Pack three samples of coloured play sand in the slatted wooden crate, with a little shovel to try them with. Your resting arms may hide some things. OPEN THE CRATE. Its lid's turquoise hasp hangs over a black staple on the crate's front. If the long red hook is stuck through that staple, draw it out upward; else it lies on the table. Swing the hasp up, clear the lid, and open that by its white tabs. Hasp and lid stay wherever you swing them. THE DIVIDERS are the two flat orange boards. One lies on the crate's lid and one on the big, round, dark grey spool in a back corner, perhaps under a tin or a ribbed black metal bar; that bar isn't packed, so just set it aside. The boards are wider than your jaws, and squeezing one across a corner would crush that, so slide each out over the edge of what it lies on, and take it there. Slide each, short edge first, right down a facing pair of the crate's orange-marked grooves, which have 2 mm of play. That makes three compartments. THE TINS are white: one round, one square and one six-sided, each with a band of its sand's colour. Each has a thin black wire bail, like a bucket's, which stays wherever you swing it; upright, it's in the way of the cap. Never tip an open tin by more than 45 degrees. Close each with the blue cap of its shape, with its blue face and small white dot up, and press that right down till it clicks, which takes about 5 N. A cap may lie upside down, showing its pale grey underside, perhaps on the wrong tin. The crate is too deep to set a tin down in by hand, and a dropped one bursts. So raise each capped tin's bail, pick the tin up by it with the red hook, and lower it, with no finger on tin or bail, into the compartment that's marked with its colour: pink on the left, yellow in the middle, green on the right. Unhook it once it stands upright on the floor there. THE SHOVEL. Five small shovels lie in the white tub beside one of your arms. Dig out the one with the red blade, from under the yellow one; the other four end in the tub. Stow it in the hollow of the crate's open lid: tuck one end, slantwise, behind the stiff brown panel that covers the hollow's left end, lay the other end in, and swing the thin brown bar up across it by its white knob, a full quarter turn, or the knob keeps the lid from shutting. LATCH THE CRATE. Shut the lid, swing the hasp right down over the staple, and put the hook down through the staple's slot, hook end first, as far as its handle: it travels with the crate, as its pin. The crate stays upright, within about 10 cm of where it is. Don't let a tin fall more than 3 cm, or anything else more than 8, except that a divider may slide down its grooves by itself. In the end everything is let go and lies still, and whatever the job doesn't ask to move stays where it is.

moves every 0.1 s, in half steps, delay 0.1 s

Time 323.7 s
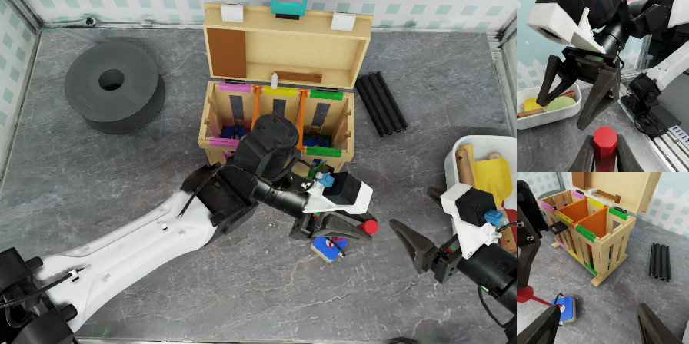C570 R557631283446540574581499559074 L538626275590516460459499409018

L494490494
L494490494
L496490494
L498492496
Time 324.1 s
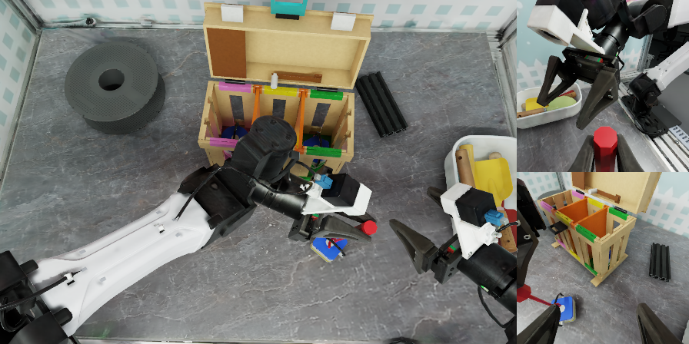C570 R557631283446540574581499559074 L538625274591516461461500408018

hold
L500504500
L500506500
hold
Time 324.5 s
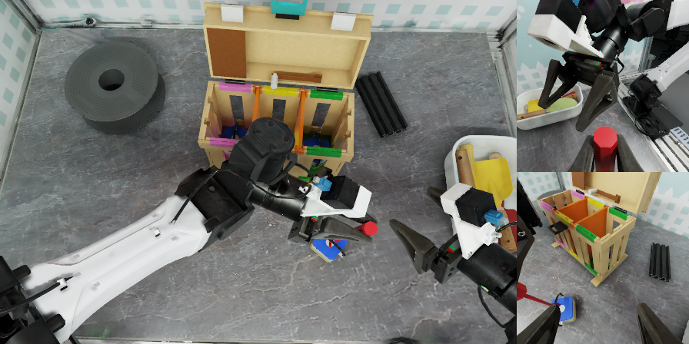C570 R557631283446540574581499559074 L538625274591516462461501408018

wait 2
L500492500498500502490
L500484500496500504490
L500462500496500506490
L500438502
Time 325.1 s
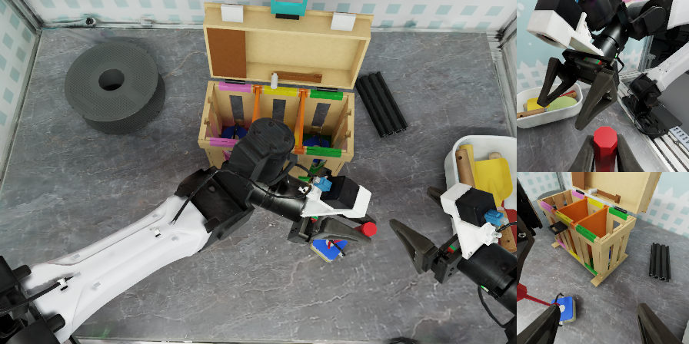C570 R557631283446540574581499559074 L538625274591517462461498408018

L499412512500490500490
L495404520502482498490
L486398537502468498490
L480384553504456496490
